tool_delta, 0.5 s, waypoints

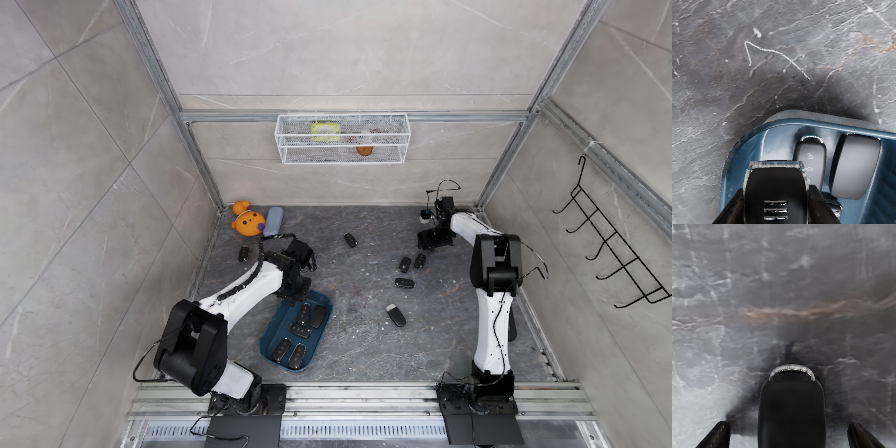R 363 872 637, -8 96 28, 97 0 26, 69. L -125 791 388, 0 98 20, 98 4 -21, 31. Camera 887, 0 76 65, 100 0 0

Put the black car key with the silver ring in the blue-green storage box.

R500500500500500500499 L486526543491512518480
